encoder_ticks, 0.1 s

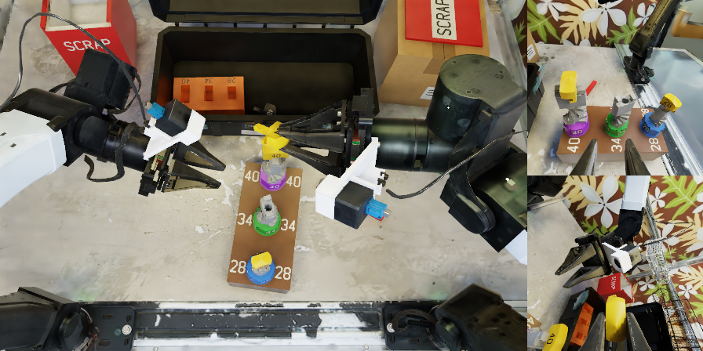R joints 31 60 47 -3 -48 -77, 208 -32 307, 16 97 -19, 45 10 89, 16. L joints -19 84 54 -42 71 62, 204 67 196, -22 -92 -32, -97 18 15, 25. Camera 4 9 721, 35 -2 -94, -1 -100 2
2403,2735,2583,2010,1497,1168,16,1832,3007,2659,1570,2853,2756,25

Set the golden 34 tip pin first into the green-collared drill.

2451,2769,2696,1687,1581,1252,0,1835,3014,2589,1611,2856,2908,26
